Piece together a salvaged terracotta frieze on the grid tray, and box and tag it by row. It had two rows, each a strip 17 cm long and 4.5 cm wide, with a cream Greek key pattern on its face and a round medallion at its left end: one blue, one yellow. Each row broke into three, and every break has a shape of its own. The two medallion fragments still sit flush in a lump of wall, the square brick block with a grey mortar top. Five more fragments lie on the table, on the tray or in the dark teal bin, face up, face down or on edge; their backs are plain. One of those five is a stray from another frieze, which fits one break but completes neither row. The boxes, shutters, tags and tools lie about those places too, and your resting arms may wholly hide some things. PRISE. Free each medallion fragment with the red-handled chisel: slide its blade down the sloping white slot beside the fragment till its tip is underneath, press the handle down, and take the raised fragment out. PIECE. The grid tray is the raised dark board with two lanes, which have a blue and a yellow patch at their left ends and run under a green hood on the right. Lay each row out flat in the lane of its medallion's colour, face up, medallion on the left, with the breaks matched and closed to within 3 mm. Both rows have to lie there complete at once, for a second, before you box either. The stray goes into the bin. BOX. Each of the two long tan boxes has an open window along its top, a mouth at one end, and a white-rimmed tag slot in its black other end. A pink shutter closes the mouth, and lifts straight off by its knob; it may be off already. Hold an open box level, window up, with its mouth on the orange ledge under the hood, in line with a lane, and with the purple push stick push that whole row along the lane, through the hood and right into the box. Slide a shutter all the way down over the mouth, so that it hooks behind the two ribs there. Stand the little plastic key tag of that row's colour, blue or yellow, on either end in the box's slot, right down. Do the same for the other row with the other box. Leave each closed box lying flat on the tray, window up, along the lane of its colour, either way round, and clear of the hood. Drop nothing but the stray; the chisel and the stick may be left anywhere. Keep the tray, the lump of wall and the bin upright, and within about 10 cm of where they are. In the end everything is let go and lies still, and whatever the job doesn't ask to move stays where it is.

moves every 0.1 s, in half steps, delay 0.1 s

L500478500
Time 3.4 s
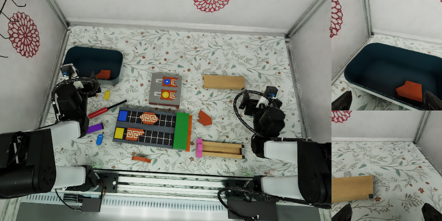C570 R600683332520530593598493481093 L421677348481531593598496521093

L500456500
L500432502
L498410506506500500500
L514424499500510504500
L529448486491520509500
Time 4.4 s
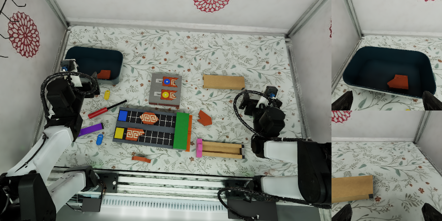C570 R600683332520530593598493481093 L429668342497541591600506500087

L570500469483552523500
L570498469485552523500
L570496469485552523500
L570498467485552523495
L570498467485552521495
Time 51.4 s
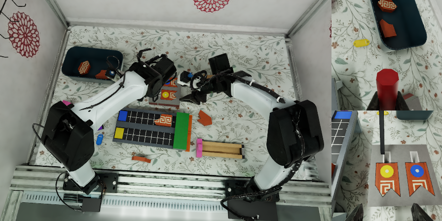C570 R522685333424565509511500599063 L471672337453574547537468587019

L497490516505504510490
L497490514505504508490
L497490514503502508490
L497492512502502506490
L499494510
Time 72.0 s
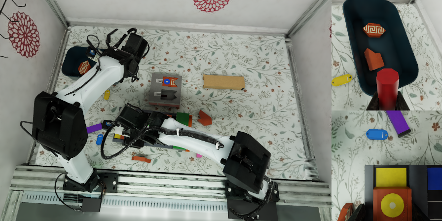C570 R469689289453588506512500599059 L452672356450571549540469586020

R496496502
hold
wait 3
R500490500
R500478500
R500468500
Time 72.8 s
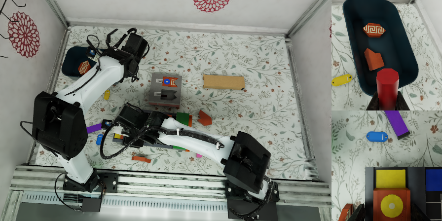C570 R468688290453588506512500599059 L452672356450571549540469586020

R502462500
R523460515500500502500
R542460531500500504500
R561472550502500506500
R574492561503500508500
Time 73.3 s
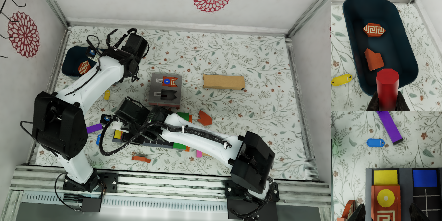C570 R470680293450586507514500599059 L452672356450571549540469586020

R569514550502496504500
R561520546502492506500
R553514547503490510500
R545508539505490512500
R549502545505492514500
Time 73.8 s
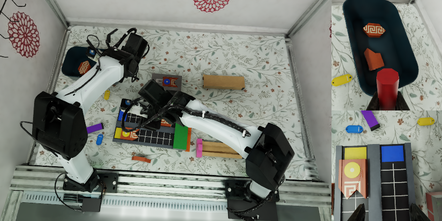C570 R485681306447585508516501599059 L452672356450571549540469586020

R551502545507490514500
R542504533505490512500
R547506539505492512500
R549508541505490512500
R538508528503490510500
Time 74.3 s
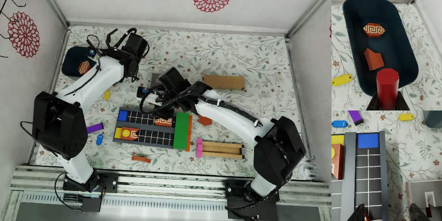C570 R494681315442581509516501599059 L452672356450571549540469586020

R544508535503492510500 L520496499
R546510535503490512500 L540494497
R555514541503490512500 L556490496
R561520544503490512500 L562488500
R559524540501490510500 L552490501
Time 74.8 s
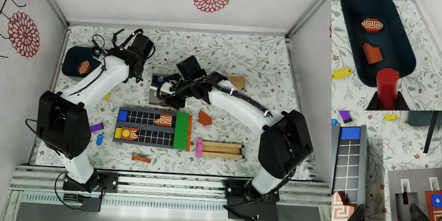C570 R505679328436576512516499599059 L459671355452572550542469586020

R550530535499490510500 L542492499502494502490
R544534531497488508500 L534492498502494502490
R542536531497490508500 L532492498502494504490
R540532533497490508500 L528494498502494504490
R540528529497490508500 L526498500504494504490
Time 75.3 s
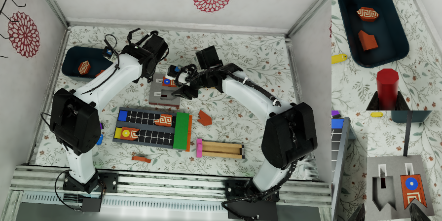C570 R516680337431572513516497599059 L468670354453573549541469586020

R536526528495490508500 L520504501504494506490
R533530522494490506500 L516506503504494506490
R531532516492490507500 L508502505504494506490
R531532514490492507500 L500498506504494506490
R529534510490492507500 L496492506506496506490
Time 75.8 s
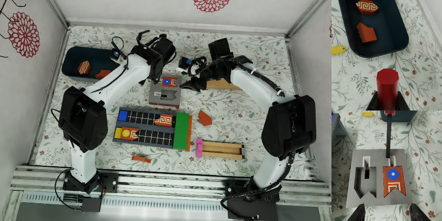C570 R524679345428568513514495599059 L472673354452574548540470586020

R525534508490492505500 L497490508506496504490
R516534501490492505500 L497490508506496504490
R510534497490494503500 L496492506506496506490
R510536493490494503500 L496492506504498506490
R512538497490494503500 L498496504
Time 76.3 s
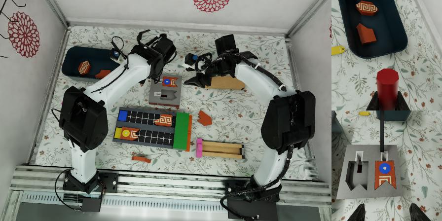C570 R527680349427567513513495599059 L472672354451572549540468586020

R510536497488496503500
R510540497488496503500
R510540493488496503500
R508540493490496503500
R505538492490496503500
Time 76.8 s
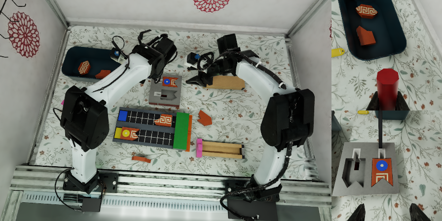C570 R529681350426566513513495599059 L472671355450571549540468586020

R503536490490496503500
R501534490490496503500
R499534490490496503500
R501534490488496503500
R501534490488496503500
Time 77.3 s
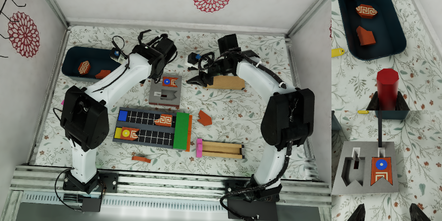C570 R529682350425565512512496599059 L472671355450571549540468586020

R501530490490498501500
R501516492494498500500
R500504494
R500502494
R500502496
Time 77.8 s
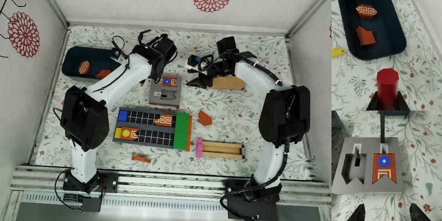C570 R530685350425565509511499599059 L472671355450571549540468586020

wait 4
L502506500
L504512498
L506516498
L508522495
L510526497
L512530497
